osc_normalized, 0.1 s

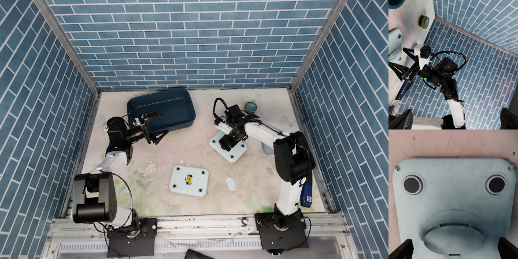R 372 -138 40, 17 16 -97, 68 -73 0, 85. L 370 162 236, 43 -90 -7, 39 12 91, 87. Camera -112 43 980, 51 -1 -86, -4 -100 -1

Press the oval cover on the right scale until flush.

[-0.009, -0.004, 0.004, -0.050, 0.060, 0.000, -0.75, 0.000, 0.000, 0.000, 0.000, 0.000, 0.000, -0.90]
